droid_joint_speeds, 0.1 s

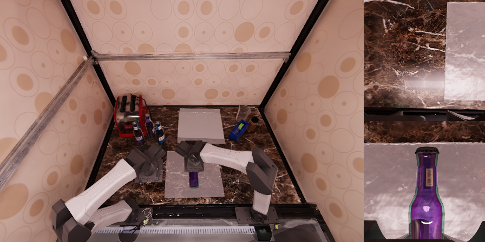R joints 57 109 80 -53 12 55, 198 -3 50, 25 0 -97, 1 -100 0, 45. L joints -40 62 56 -73 -10 -40, 122 206 131, 25 2 -97, 2 -100 -1, 70. Camera -125 62 876, 64 -1 -77, -1 -100 0

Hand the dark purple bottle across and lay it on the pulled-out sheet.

[0.00, 0.02, -0.08, 0.11, 0.00, -0.01, 0.67, 0.00, 0.00, 0.00, 0.00, 0.00, 0.00, 0.04]
